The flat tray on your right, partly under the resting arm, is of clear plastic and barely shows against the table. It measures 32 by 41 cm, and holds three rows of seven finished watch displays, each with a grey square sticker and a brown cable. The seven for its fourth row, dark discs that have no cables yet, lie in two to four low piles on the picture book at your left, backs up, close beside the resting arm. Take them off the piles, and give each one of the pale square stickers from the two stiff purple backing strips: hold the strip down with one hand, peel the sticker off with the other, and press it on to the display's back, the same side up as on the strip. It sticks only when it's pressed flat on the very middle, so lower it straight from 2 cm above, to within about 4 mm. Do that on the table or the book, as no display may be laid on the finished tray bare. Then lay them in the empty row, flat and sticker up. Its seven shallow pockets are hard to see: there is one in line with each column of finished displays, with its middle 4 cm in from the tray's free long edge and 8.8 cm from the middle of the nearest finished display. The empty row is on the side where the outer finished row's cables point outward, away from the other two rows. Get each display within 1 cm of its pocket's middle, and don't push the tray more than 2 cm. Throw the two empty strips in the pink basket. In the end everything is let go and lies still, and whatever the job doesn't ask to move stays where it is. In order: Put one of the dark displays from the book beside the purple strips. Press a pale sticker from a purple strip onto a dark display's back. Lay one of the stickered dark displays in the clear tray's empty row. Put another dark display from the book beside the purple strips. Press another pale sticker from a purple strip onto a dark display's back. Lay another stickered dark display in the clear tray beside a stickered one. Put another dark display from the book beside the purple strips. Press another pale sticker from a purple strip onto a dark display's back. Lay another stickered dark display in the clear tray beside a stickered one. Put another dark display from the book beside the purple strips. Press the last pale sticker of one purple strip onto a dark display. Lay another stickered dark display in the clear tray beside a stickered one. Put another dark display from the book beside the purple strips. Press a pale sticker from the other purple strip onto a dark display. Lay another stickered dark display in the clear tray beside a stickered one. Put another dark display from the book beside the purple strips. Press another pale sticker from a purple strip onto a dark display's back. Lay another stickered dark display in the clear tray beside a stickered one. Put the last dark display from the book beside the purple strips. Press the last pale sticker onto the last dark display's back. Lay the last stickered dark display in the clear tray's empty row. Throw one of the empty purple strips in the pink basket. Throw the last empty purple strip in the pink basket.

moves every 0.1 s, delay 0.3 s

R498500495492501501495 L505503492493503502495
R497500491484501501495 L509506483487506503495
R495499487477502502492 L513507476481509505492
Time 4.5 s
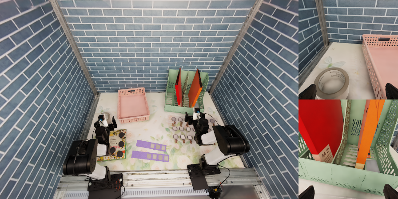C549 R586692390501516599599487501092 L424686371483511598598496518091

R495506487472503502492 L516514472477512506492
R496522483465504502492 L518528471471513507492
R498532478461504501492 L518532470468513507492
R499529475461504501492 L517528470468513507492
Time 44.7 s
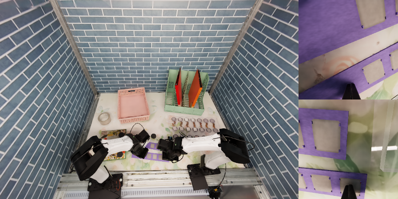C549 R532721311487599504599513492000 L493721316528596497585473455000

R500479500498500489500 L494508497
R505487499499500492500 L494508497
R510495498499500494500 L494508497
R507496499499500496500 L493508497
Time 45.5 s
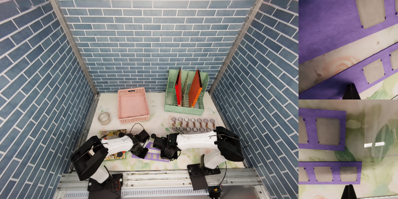C549 R533716311501600501600499492000 L493721316528596497585473455000

R498498501 L493508497
L493508497
L494508497
L494508497
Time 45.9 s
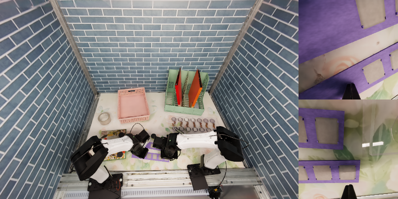C549 R533715311502600501600498492000 L493721316528596497585473455000

L494508497
R499500501500500501535 L493508497
R500500501500500500535 L494508497
R500500500500500500519 L494508497
L494508497
L493508497
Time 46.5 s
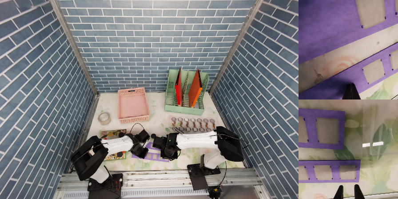C549 R533715311502600501600498492024 L493721316528596497585473455000

L493508497
R500503500 L494508497
R500506500 L494508497
R500509500 L493508497
R501511500 L493508497
R502513500 L494508497
R503512499 L494508497
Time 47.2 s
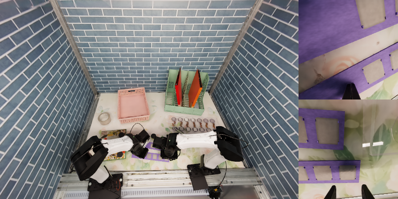C549 R533715311503600501600498492034 L493721316528596497585473455000

R503510499 L494508497
R503507499 L493508497
R503506499 L493508497
R504505499 L494508497
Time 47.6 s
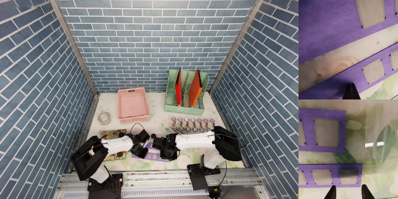C549 R532717311502600501600498492034 L493721316528596497585473455000

R504505498 L494508497
R503504499 L494508497
R501502499 L493508497
L493508497
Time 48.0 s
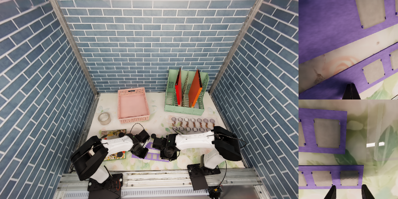C549 R532718311502600501600498492034 L493721316528596497585473455000

L494508497
L494508497
L494508497
L493508497
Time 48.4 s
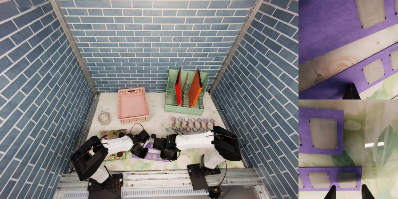C549 R533719311502600501600498492034 L493721316528596497585473455000

L493508497
R501503501 L493508497
R501507501 L494508497
R501508501 L494508496
R500508501 L494508497
R498506502 L493508497
R498506502 L493508497
R498506502 L493508497
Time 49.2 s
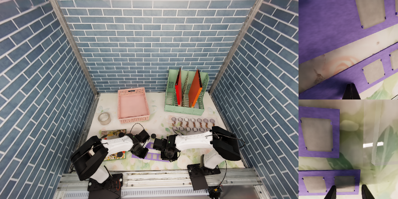C549 R534721311503600500600497492034 L493721316528596497585473455000

R498508502 L494508497
R498508502 L494508497
R498508502 L494508497
R499508501 L493508497
R499508501 L493508497
R499508501500500501495 L494508497
R499508501500500501495 L494508497
R500508501500500500492 L493508497
R501507501500500500492 L493508497
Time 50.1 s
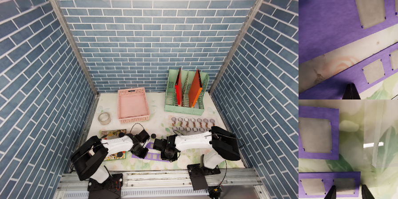C549 R534721311503600500600497492033 L493721316528596497585473455000

R501507501500500500492 L494508497
R503507501500500499492 L494508497
R504507501500500499492 L494508497
R504507501500500499492 L493508497
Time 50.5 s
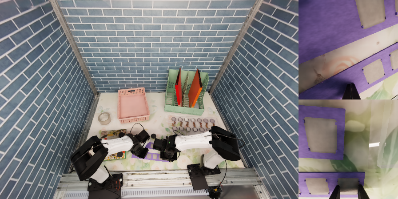C549 R532721311501600501600499492023 L493721316528596497585473455000

R503508501500500499493 L493508497
R504508501500500499494 L493508497
R504507501500500499495 L494508497
R504508501500500498495 L494508497
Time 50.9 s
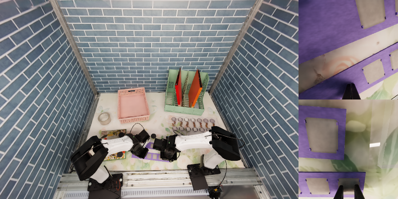C549 R532721311501600501600500492014 L493721316528596497585473455000

R504508501500500498495 L494508497
R504508501 L494508497
R505508500 L493508497
R505507500 L493508497
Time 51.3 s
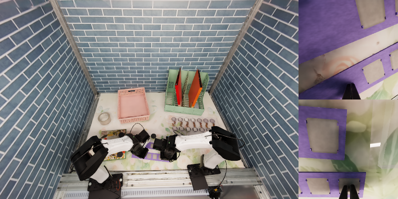C549 R532721311500600501600500493002 L493721316528596497585473455000

R505508500 L493508497
R505508500 L494508497
R505508500 L494508497
R505507500500500502500 L494508497
R505506500501500506500 L493508497
R505506500501500509500 L493508497
R504506500500500510500 L493508497
R504503500500500506500 L494508497
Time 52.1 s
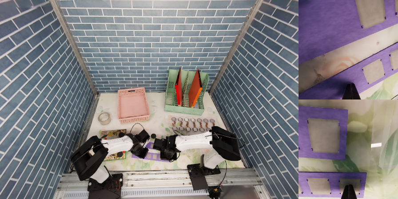C549 R532721311498600501600502493000 L493721316528596497585473455000

R504501500 L494508497
R504495501499500497500 L494508497
R503490501499500495500 L493508497
R503482501498500489500 L493508497
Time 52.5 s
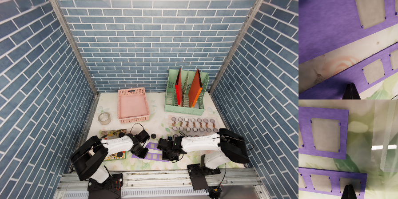C549 R532721311488599503599513493000 L493721316528596497585473455000

R501475501498500485500 L494508497
R500479501499500488500 L494508497
R505488499499501492500 L493508497
R510495497499500494500 L493508497
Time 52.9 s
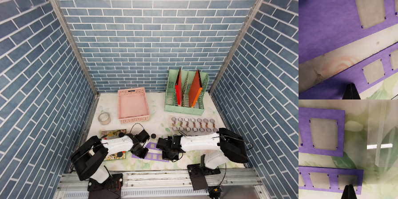C549 R532719311493600502599507492000 L493721316528596497585473455000

R507497497499500496500 L493508497
R503497498 L494508497
R500497499 L494508497
R499497499 L494508497
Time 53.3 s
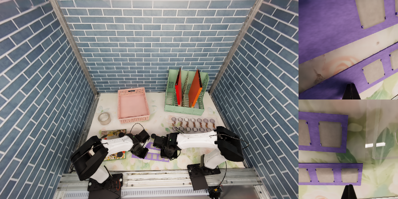C549 R532716312501600501600500492000 L493721316528596497585473455000

R497497500 L493508497
R497497500 L493508497
R498498500 L493508497
L494508497
